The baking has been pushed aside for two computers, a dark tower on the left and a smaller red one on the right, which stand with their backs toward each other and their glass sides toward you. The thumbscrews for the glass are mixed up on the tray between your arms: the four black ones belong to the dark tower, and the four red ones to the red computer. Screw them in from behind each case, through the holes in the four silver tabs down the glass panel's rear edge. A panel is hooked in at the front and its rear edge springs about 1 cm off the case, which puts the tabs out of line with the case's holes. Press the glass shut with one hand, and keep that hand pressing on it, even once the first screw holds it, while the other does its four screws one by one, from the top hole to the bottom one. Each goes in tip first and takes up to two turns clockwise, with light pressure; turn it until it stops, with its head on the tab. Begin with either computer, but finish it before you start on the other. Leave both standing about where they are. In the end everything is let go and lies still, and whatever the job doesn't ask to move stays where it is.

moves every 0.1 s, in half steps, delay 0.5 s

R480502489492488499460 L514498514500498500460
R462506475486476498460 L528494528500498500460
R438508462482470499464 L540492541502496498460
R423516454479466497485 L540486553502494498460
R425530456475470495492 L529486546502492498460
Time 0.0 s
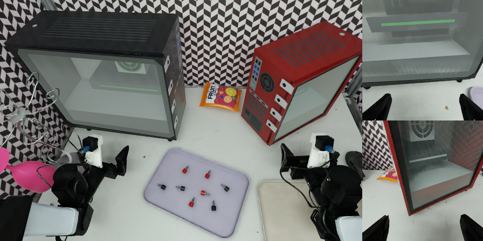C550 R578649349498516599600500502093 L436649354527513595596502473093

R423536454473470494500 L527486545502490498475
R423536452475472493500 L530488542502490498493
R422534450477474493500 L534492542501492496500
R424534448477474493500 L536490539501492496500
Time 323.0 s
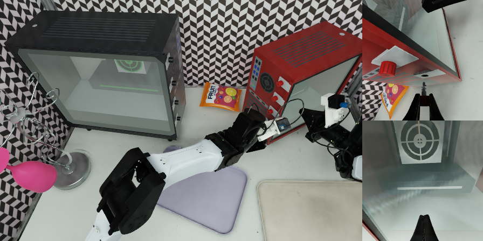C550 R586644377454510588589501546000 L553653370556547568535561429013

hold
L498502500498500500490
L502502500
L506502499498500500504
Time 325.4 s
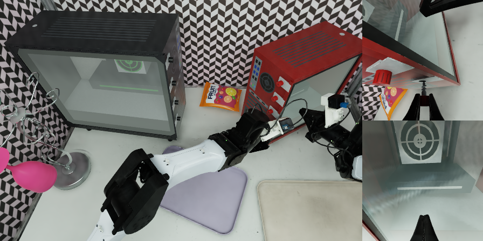C550 R586644377454510588589501546000 L556653369557547568535561429013

L505500503
L505502503
L503502504500500500490
L503502504
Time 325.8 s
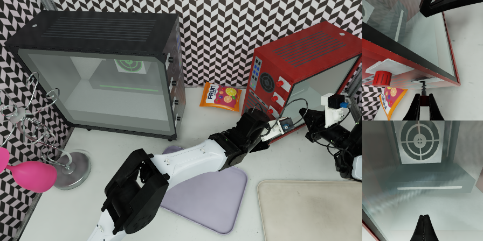C550 R586644377454510588589501546000 L556653370557547568535561429013

L505500503500500500504
L505500503
R500500500 L505498503
L502500502500500500490
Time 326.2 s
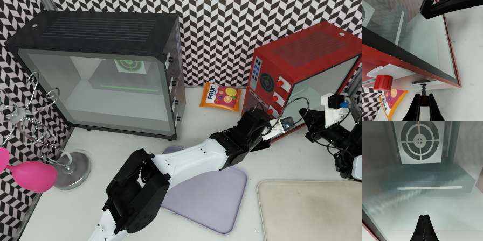C550 R586644377454510588589501546000 L557653370557547568535561429013

L502500500
L502500500500502500504
hold
L506500499
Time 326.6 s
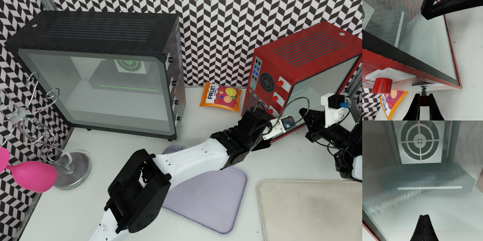C550 R586644377454510588589501546000 L557653371556547568536561429013

L510500501500500500490
L512500502
L514500502500500500504
L510498501
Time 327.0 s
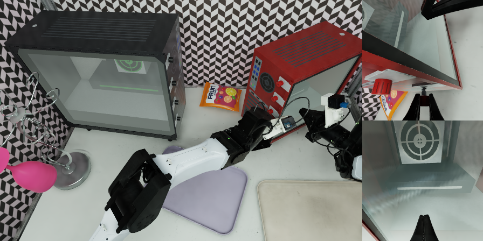C550 R586644377454510588589501546000 L557653371556547568536561429013

L506498499
L506498497500502500490
L506500497
L506500497500502500504
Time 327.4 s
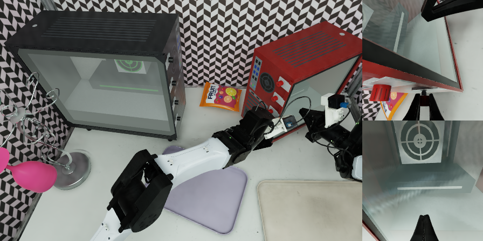C550 R586644377454510588589501546000 L558653372556547568536561429013

L506500497
L506500497
L506498497502502498490
L504500497
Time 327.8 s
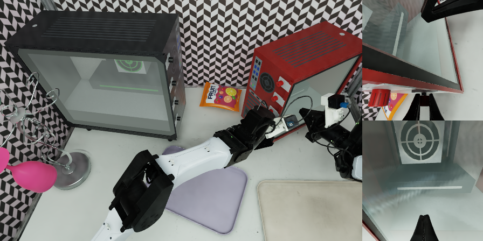C550 R586644377454510588589501546000 L559653372555547568535561429013

L504500497502502498504
L504500499
L504500497
L504498499502502498490
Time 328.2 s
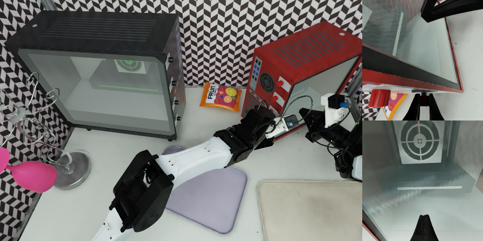C550 R586644377454510588589501546000 L559653372555548568535561429013

R498500502 L502500498502502498504
hold
L500500500502502498516
L500500498500502498515
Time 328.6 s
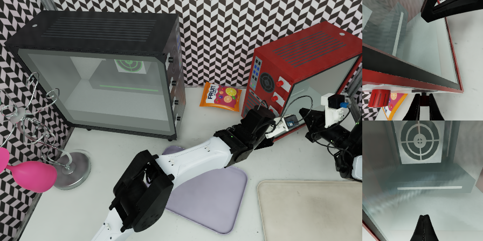C550 R586644377454510588589501546000 L559653372555548568535561429013

L500500498498502500510
L499506496
L499506496
L499506496
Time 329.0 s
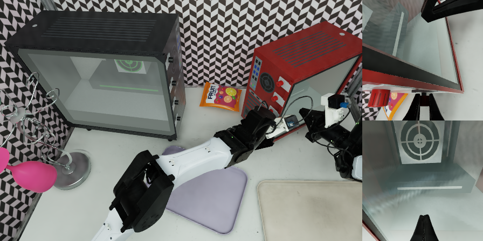C550 R586644377454510588589501546000 L559653372555547569536561430015

L491506491496504503529
L484506486496504503529
L481510482494512487514
L478502485494516473500
L475468497496518456500
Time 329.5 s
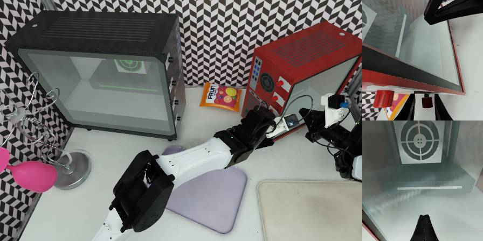C550 R586644377454510588589501546000 L559652372555546570537562430027

L482448504495520448500
L485446510494520444500
L490436512496518440500
L491436511498520440500
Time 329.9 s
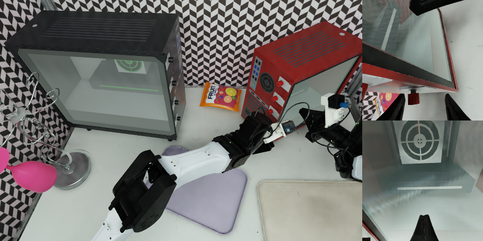C550 R586644377454510588589501546000 L559658370559546567535560428056

L491448509496520440500
L491466509494520442500
L489494510490522447500
L487510508450514444500
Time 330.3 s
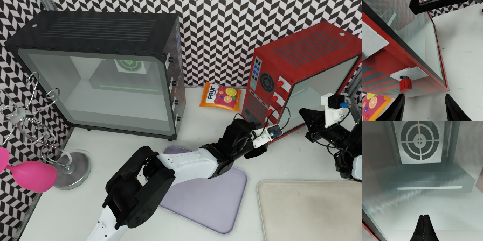C550 R586644377454510588589501546000 L557660369574534558539549422056

L489506508413508440500
L489488510383504432500
L490482514369500428500
L490492516359500429500
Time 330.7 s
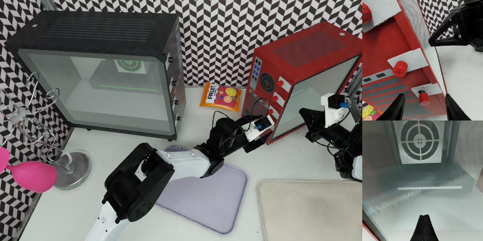C550 R586644377454510588589501546000 L558652370586507550544536418056

L490500518353500430500
L489502520351500430500
L489502522351500430500
L489502522351500430500
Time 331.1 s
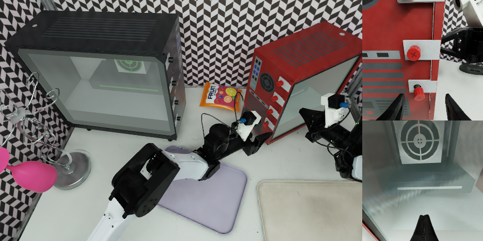C550 R586644377454510588589501546000 L558654369590498544544490411056

L491502521351500430500
L491502521351500430482
R500500500 L491502523351500430482
L491502523390498451491
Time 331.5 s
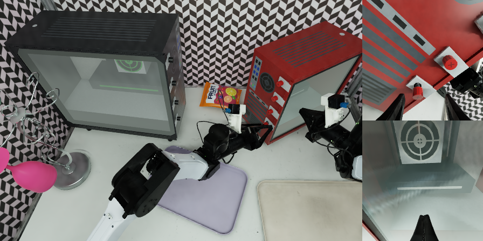C550 R586644377454510588589501546000 L558653368590497544527424441056

L489504524431498471500
L489506524462496489500
L489508522477496497500
L491508521486496500500
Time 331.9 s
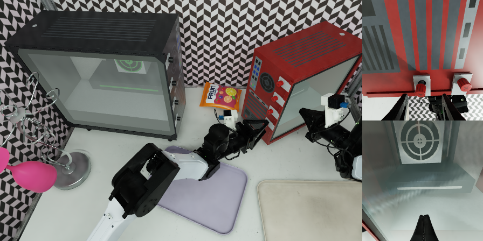C550 R586644377454510588589501546000 L558653368589497545494400505043

L491508521490494503500
L492508517493496505500
L492512515495496505500
L491508511497496505500
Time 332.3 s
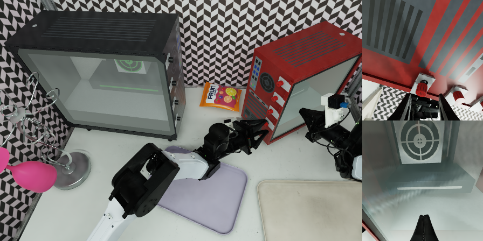C550 R586644377454510588589501546000 L559652368589497545478410538038

L495502507
hold
L502494500
L502492500
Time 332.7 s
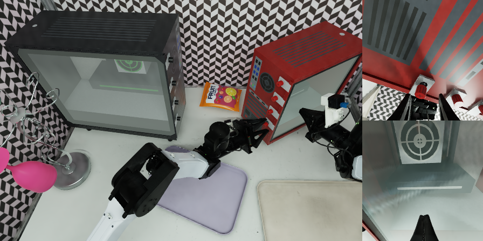C550 R586644377454510588589501546000 L559653369589499545478412542038

L502492500
L502492498
L502492498
L500494500
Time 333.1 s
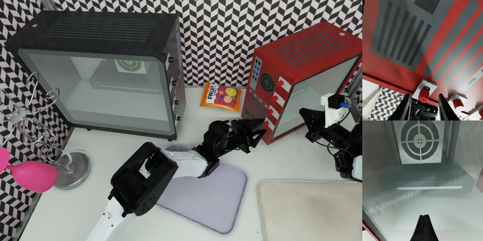C550 R586644377454510588589501546000 L558654370589501546479412543038

L500494500
L500494500
R498500502 L502494500517500506500
L502492502530500514500
L505494503528500512494
L505496505519500507494
L505502503509500505491
L502510502503500504493
L502514502501500504490
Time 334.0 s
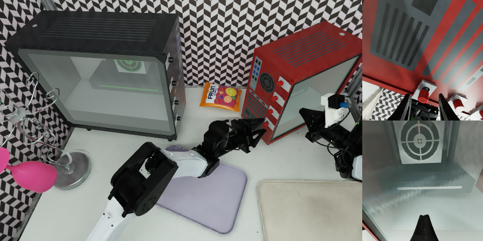C550 R586644377454510588589501546000 L558654370589501546480411540038

L502512502500500502493
L502508502500500500485
L504506501500500500488
L505500503502500500494
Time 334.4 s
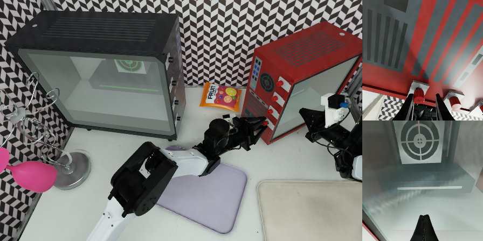C550 R586644377454510588589501546000 L558651371589499546483406531028

L505500503502500500495
L505500505487498492495
L503500508471498484504
L503500508472498486500
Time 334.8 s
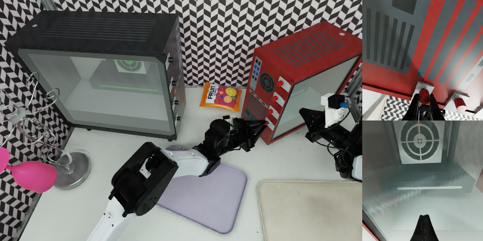C550 R586644377454510588589501546000 L558653371589501546485406531014

L505498509478498489500
L505500509524496513500
L505498509570494535500
L505500509607492554500
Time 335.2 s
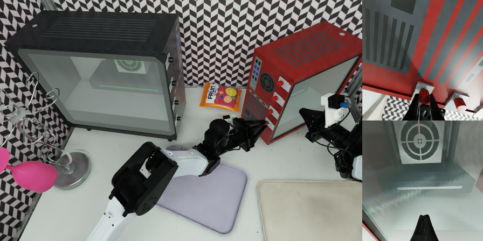C550 R586644377454510588589501546000 L558653371589500545484407532014

L505500509628492565500
L506498511639490571500
L506498511646490574500
L506498511648490576500
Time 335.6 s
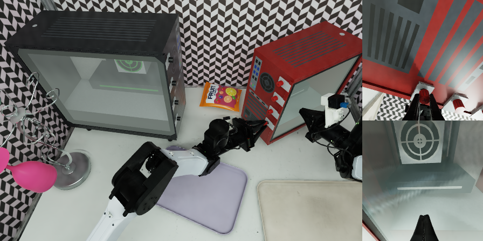C550 R586644377454510588589501546000 L558653371590500544484407532014

L506498511650490576500
L506496513650488576500
L506496513650488576500
L506494513650488576500
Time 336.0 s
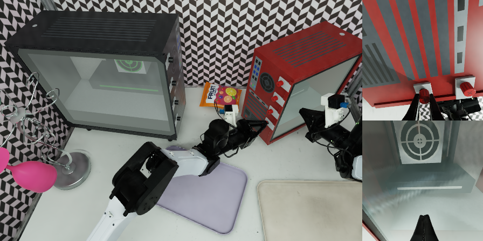C550 R586644377454510588589501546000 L559653371590499543511404474014

L506494511650488576500
L506492511650490574500
L506492511650490574500
L506492511650490574500
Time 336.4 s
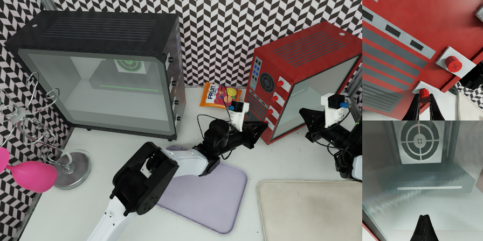C550 R586644377454510588589501546000 L558654371590499543537453420014

L507492509648490574500
L507490509648490574500
L507490507648490574500
L507492507648490574500
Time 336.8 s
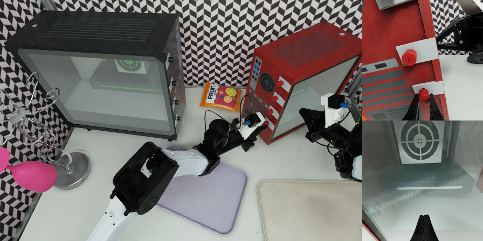C550 R586644377454510588589501546000 L558654372590499543540532414014

L507492507648490574500
L507492505615492558500
L507494505587492542500
L505494503550492525523
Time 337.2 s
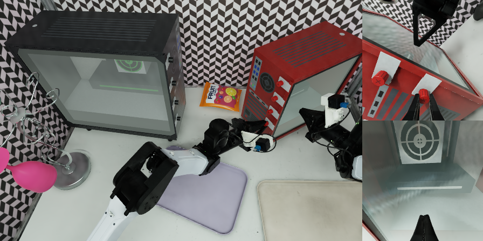C550 R586644377454510588589501546000 L558653372591500542518591462014

L502496502528494514523
L502500498470496486526
L501508492418502461513
L501508492378504440506
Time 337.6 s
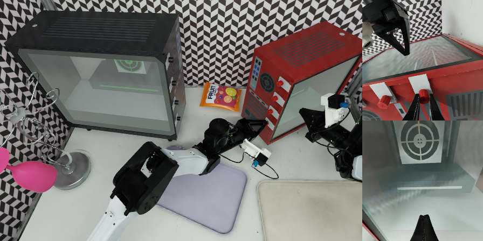C550 R586644377454510588589501546000 L559653372590500543487596526014

L503508490359506429500
L503510490348506424500
L503510490343508421500
L502508488341508419500
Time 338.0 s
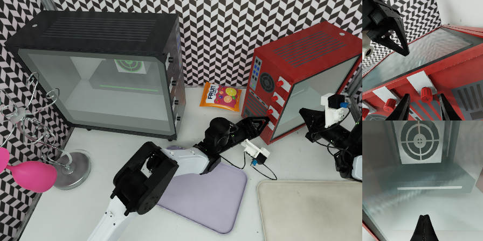C550 R586644377454510588589501546000 L559651374589499546483592536044

L502510488339508420500
L502508488339508420500
L502510488339508420500
L502510488339508420500
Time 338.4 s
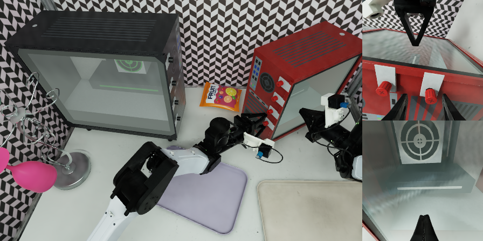C550 R586644377454510588589501546000 L558651374589498546514596477047

L502510488337508420500
L502508488337508420500
L502508488339508420500
L502510488339508420500
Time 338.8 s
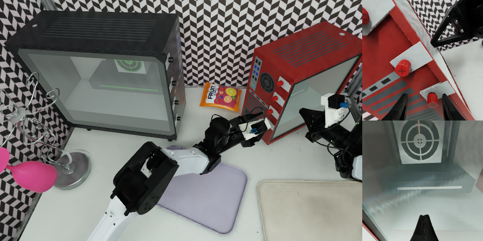C550 R586644377454510588589501546000 L558652374589498546542546422047

L502510488339508420500
L502508488339508420500
L502510488339508420500
L502510488341508421490
